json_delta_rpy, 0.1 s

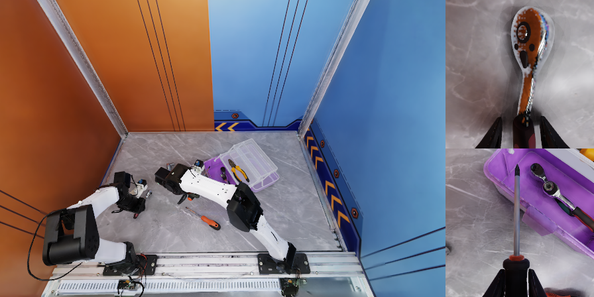R 289 50 125, 47 -24 -85, -42 -91 2, 25. L 237 338 14, 15 -4 -99, -25 -97 0, 41. Camera -131 -65 883, 65 0 -76, -1 -100 0

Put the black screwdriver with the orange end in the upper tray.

{"right": {"position": {"x": 6.1, "y": -10.6, "z": 7.2}, "rotation": {"roll": 0.0, "pitch": 0.2, "yaw": 2.6}, "grip": 0.00}}
